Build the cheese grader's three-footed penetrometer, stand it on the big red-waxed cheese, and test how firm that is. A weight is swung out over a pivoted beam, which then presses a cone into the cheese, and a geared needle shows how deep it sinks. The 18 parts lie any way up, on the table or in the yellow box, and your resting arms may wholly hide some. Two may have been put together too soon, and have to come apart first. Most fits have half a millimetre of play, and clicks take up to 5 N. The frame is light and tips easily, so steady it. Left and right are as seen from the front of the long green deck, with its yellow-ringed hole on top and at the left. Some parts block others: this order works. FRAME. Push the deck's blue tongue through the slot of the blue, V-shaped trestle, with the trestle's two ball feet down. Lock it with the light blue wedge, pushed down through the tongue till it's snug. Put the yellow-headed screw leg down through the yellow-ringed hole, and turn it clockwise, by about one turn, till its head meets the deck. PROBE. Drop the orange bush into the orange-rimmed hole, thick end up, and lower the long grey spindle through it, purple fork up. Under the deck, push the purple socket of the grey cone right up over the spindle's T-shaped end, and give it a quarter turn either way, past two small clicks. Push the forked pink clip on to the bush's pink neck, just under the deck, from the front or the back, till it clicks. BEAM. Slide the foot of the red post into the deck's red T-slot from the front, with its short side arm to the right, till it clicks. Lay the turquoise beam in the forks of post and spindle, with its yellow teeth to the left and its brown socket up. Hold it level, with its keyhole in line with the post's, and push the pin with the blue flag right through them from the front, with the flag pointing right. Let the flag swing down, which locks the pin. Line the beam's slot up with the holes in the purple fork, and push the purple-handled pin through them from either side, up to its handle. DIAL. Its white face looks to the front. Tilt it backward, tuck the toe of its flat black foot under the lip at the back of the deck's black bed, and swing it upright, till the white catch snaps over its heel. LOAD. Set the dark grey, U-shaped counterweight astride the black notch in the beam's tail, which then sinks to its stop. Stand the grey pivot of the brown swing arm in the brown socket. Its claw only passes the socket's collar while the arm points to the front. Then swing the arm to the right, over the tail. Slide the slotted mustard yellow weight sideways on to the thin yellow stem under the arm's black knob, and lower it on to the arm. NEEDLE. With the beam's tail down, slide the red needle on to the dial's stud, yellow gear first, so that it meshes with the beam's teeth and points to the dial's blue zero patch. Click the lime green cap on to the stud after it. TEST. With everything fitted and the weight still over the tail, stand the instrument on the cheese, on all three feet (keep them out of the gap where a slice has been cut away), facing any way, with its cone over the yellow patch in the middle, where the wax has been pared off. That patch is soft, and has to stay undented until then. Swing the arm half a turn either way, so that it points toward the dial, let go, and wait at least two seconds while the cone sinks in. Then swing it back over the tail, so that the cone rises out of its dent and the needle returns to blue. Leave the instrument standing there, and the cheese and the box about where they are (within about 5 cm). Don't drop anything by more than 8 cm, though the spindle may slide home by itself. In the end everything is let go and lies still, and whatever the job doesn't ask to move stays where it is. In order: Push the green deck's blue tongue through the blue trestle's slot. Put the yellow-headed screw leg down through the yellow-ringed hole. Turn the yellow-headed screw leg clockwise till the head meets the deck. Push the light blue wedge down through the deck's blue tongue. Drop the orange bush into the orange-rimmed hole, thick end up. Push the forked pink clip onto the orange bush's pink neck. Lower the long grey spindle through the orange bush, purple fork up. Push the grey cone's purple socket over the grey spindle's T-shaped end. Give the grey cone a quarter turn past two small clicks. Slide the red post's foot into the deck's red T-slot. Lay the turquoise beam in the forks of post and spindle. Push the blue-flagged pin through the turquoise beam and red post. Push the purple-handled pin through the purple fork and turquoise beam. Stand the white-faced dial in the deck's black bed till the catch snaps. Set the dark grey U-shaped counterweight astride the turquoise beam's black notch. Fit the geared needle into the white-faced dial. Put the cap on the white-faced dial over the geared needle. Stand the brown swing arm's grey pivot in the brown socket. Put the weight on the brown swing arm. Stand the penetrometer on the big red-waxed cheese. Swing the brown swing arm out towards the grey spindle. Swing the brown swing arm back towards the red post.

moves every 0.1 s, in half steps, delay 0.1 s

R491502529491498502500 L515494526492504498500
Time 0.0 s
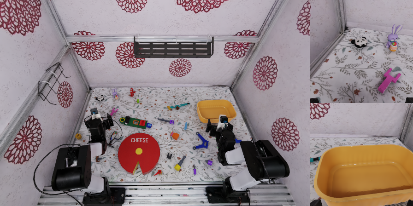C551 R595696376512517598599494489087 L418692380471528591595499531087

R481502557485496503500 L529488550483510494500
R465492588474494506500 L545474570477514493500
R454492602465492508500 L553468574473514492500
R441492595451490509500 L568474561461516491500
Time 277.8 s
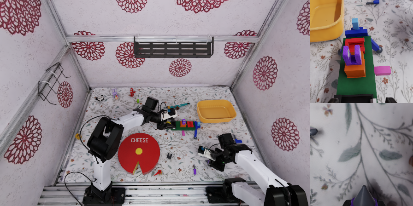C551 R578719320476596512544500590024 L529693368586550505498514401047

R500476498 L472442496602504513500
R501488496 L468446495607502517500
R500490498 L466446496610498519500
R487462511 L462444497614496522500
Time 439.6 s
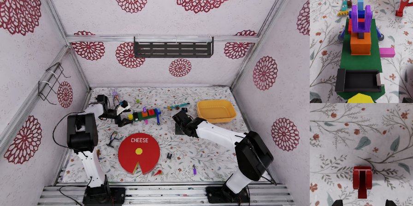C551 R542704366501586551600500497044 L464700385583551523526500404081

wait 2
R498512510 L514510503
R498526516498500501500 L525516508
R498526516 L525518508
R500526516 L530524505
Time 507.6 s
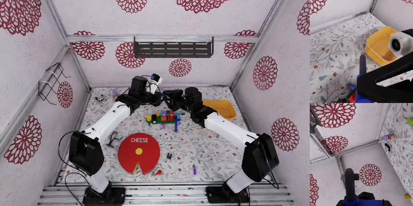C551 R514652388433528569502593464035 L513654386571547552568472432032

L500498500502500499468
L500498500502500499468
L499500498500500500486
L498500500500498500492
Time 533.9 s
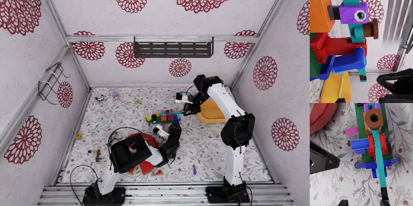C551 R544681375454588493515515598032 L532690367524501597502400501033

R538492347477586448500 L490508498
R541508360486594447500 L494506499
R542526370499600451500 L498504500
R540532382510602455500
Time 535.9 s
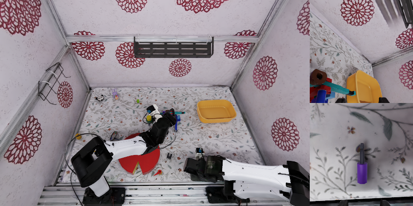C551 R556712304501597523600500496032 L522668372538520591560421492033

R500494508506500499500 L483504502495572600500
R499496504 L482506500494578595500
L478510497496586587500
L477512495496592579500
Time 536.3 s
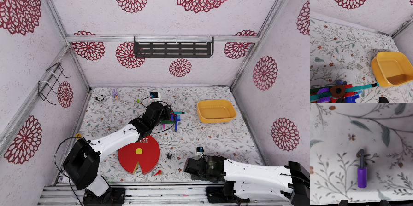C551 R556711305501596527600500495032 L517665377549541577584454471033

L475524492497600567500
L476540490496606561500
L474556490497612547500
L472556487501616531500
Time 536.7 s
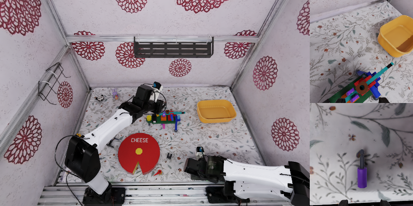C551 R556711305501596527600500495032 L510663381560558555576481438033

L471558485510616509500
L469560483517616490500
L473574482523604472500
L480580487528590459500
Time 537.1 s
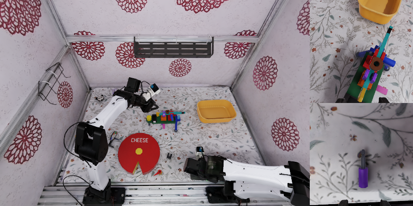C551 R556711306501596527600500496032 L502674385574563524539489408033

L493576484524566458500
L502572482521548464500
L510540484515530473500
L512512491511520480500
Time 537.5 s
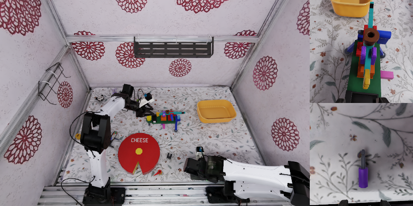C551 R556711306501596527600500496032 L499688384586551505509494401033

L509494496506512483500
L507494496501508488500
L505498495496506489500
L503500495494504490500
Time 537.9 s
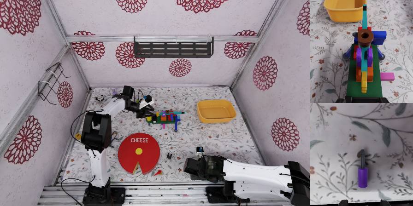C551 R556711305501596527600500496032 L500688384588547504504500400033

L503502495494504492500
L500504498495502495500
hold
hold
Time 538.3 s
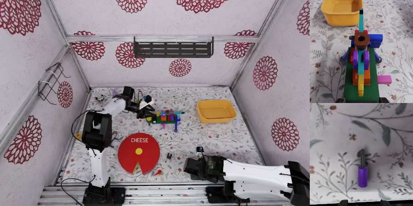C551 R556711305501596526600500496032 L500689383590544501502498400033

hold
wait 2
R499516504 L514508501500500500500
R501530506 L526516502503500497500
R501530506 L526516502
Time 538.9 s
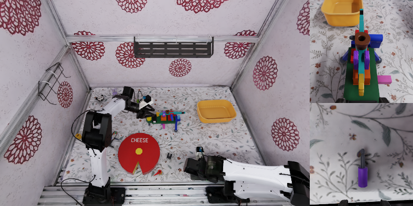C551 R556711305501596526600500496032 L500689384590543501502498400033

R502536509 L531522501
R500534510 L533518499
R502532511 L531514499
R502530509 L527516498
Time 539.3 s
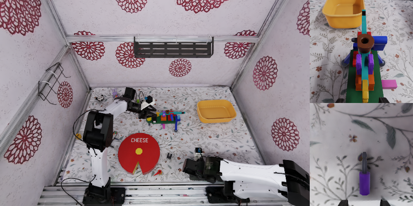C551 R555715306502596526600499495032 L503690384591541502502500400033

R502528509 L525516498
R504528509 L523520497
R504524507 L521518499
R504524507 L521520499
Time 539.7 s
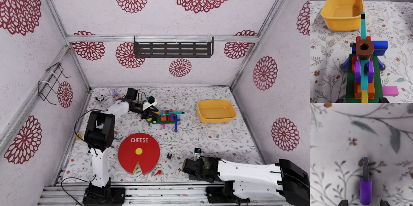C551 R555718307502596526600500495032 L506691384592540502502500400033

R504526507 L520520501
R507524506 L518520500
R507518506 L515518499
R505512503 L509518498
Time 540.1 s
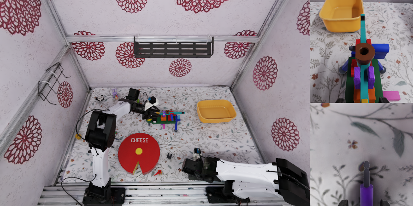C551 R555720307501596526600500495032 L508691384592540501501500400033

R507512504 L506516499
R508512502 L506516499499498506500
R510512502 L506516499
R508510502 L504514499
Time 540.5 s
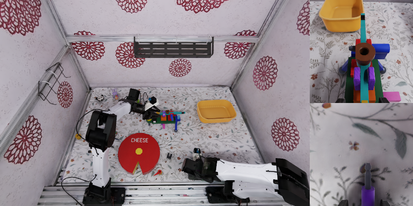C551 R555721308501596527600500495032 L509692384592540501502499400033

R504504501 L502510499
L500506500
hold
hold
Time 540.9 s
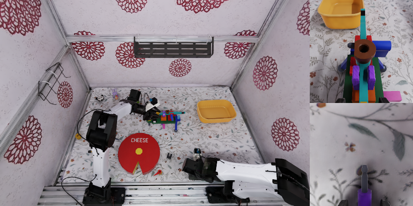C551 R556722308501596527600500496032 L509694384591542502502499400033

R500500500500500500473 L500500500500500500466
R500500500500500500473 L502500500500500500466
R500500500500502500487 L500500500500500500486
R500500500500502500495 L500498500500500500494
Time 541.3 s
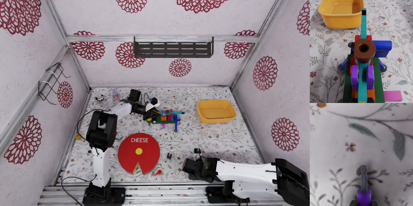C551 R556722308501596527600500496012 L509694384591542502502499400007

R500500500500502500495 L500500500500500498494
R500500500500500500495 L500500500500500500494
R500488500 L500498500499500504494
R500476500 L498496501498500510494
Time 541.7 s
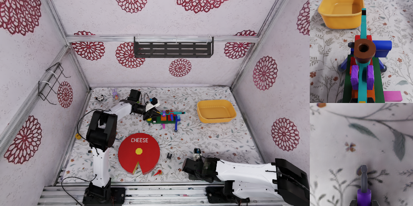C551 R556722308501596527600500496012 L509694384591542502502499400007

R500464500 L498494501497500514494
R498454501 L498492501496500516494
R480452524495502511490 L498492500498500518494
R467454546490504518490 L498490501498500518494
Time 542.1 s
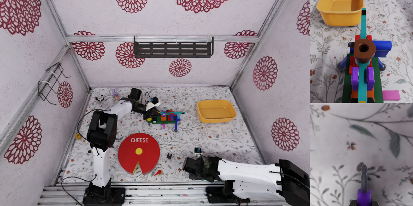C551 R556718308501596526600500496012 L509693384589546501503497400007

R443450577487504530490 L498490501500500518494
R421446593485498540490 L498490501500500518494
R404440605486492550490 L496494501499500514494
R390434612491488557490 L496496501500500510494
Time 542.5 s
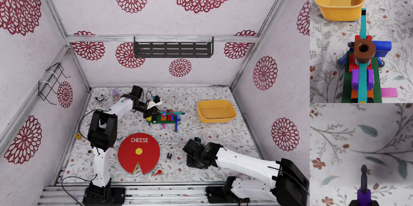C551 R550712320491598519598511485012 L509692384585552500503496400007

R383428615498484561490
R381426616502484564490
R382422620510484564490
R383420623516484565490
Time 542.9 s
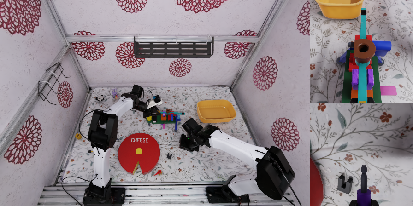C551 R537704339467593515592536484012 L509691384584554500503495400007

R388420618521484560490
R393418615524486557490
R407424600526486549490
R420430586527488543490
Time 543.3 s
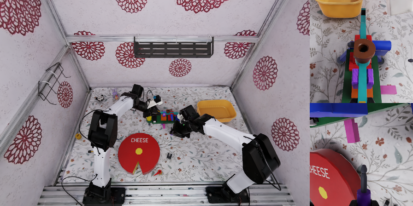C551 R524697356444581518581558489012 L509691384583555500503496400007

R444444571521490532490
R461454563517492523490
R472462549513494515490
R478468532512494511490
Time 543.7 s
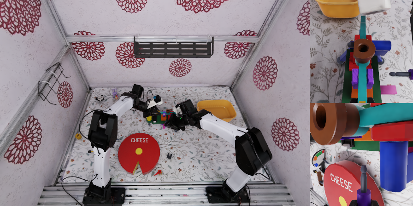C551 R518693365435573521574567494012 L509691384583555500503496400007

R481470518510494509490
R482472514510494509490
R482472514510494509490
R482474514510494509490
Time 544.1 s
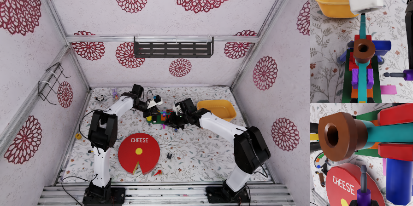C551 R517692367434572522573568495012 L509691384583555500503496400007

R485476513508496508490
R489484510507496506490
R495494505
hold
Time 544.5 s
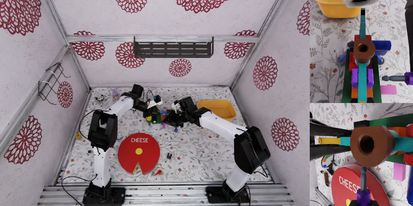C551 R515689368431569523571571499012 L509691384583555500503496400007

hold
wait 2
R503502505
R504504511502502500490
R504502509
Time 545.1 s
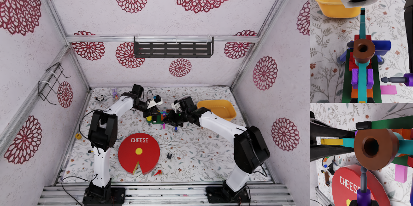C551 R515689369431569523570571500012 L509691384583555500503496400007

R503502507
hold
hold
hold
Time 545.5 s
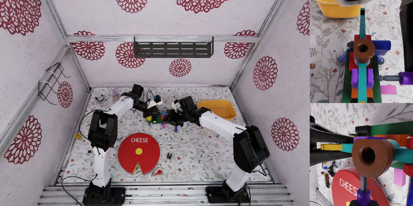C551 R515689370431568524570571500012 L509691384583555500503496400007

hold
R502502500
R501502502
R501502506
R500502510
R499500512
R499496512
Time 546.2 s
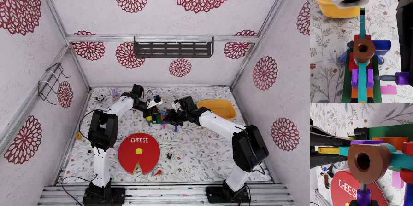C551 R515690371431568524570571500012 L509691384583555500503496400007

R500496508
R501498504
hold
hold
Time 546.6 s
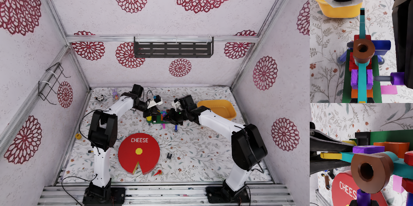C551 R515689372431568524570571500012 L509691384583555500503496400007

R500500498502502499490 L499500494504500499494
R499502496509502498490 L498500489511500498494
R500496508513506499490 L501502480505502497494
R503490521516508500490 L503500470498504500494
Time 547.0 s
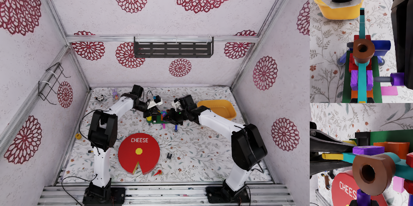C551 R515690372431568524570571501012 L509691384584554501502498400007

R508484535518512500490 L505500462490506500494
R508478547523512499490 L507502452485506501494
R507478551523512499490 L507502452485506501494
R506476555522512501490 L506500454488506499494
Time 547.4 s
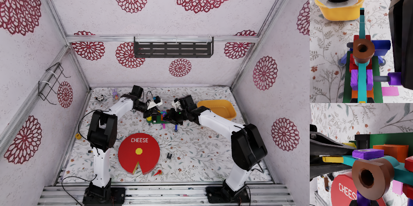C551 R515690373431568525570571501012 L509691384585553502502500400007

R505476559522512501490 L506500454485506501494
R506476563522510501490 L506500454485506501494
R506476563522510501490 L507500452485506501494
R506476561522510501490 L507500450484508500494
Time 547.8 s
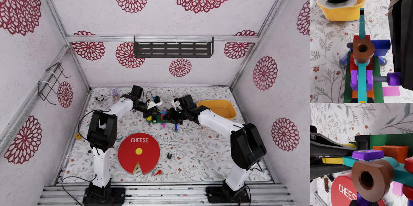C551 R515690374431568525570571501012 L509691385585553503503501400007

R505482550518510500490 L506500456487506501494
R505484542516508500490 L505500462491506502494
R502488535514506501490 L503498468493504503493
R501490531512506501490 L502498472495504503493
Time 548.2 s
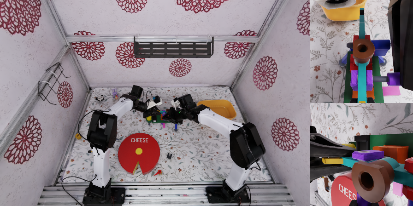C551 R515690374431568524570571501012 L509691385585553503503501400007

R500494525510504500490 L500498475
R499496520508504500490 L499496479497502503493
R498498516506502499490 L497496485499500504493
R499498514506502499490 L497496485
R499500514506502499490 L497496485
R499500514506502499490 L498498483
R499500514506502499490 L498498483
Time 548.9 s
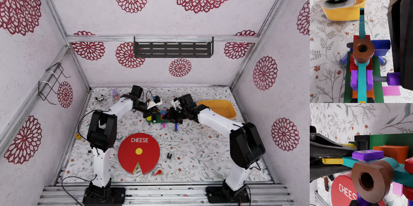C551 R515690374431568524571571501012 L509691385585553503503501400007

R499500514506502499490 L498498483
R499500514506502499490 L498498483
R499500514506504499490 L498496483
R499498514506504501490 L499496485
R501500515506504499490 L501498488
R501500513506504499490 L501498488
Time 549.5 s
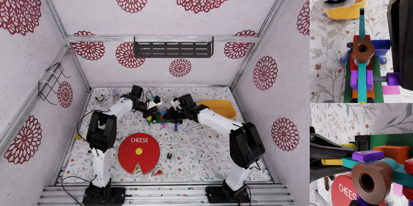C551 R515690374431568524570571501012 L509691385584555504504502400007

R501498513506504499490 L501498488
R502498511504504499490 L503500488
R504498509 L503500488
R504498509 L503500488
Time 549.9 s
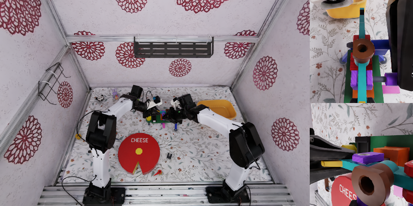C551 R514690375430568524570571502012 L508691385583555505505502400007

R503498503502504500490 L503500495498502500493
R503500497500504502490 L506500501
R506490508503508503490 L511502488492506500493
R511482525510510502490 L515504473486508499493
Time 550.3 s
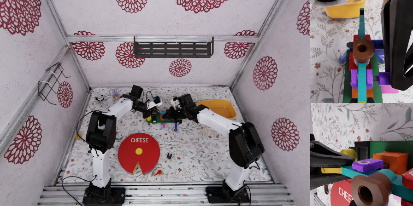C551 R514690376431567527570571502012 L508691384583556505504502400007

R516474545516514502490 L520506457481512495493
R517464561522516503490 L522508448475514494493
R518464566522514503490 L522508448475514494493
R517466568522514503490 L522508448475514494493
